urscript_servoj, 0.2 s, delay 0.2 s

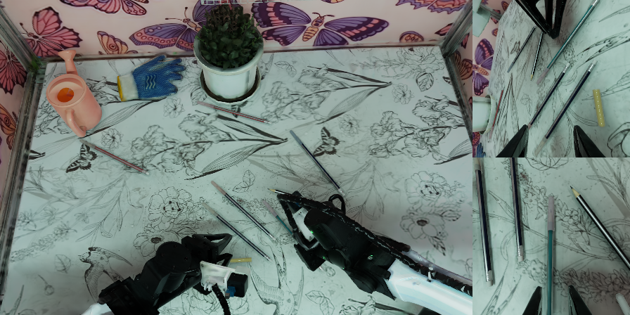R joints 44 75 32 -13 4 6, 227 -100 52, 45 34 -83, 60 -80 0, 26. L joints -49 62 15 15 4 59, 195 60 84, 50 -69 -53, -72 2 -70, 43. Camera 21 38 893, 42 -1 -91, -5 -100 -1
servoj([0.7733, 1.3044, 0.5554, -0.2269, 0.0778, 0.1072]) # right
rq_move(187) # right
servoj([-0.8485, 1.0817, 0.2586, 0.2632, 0.0684, 1.0346]) # left
rq_move(141) # left

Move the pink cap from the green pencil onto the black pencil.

servoj([0.7792, 1.3223, 0.5081, -0.1490, 0.0815, 0.1012]) # right
rq_move(170) # right
servoj([-0.8502, 1.0784, 0.2636, 0.2579, 0.0678, 1.0308]) # left
rq_move(139) # left
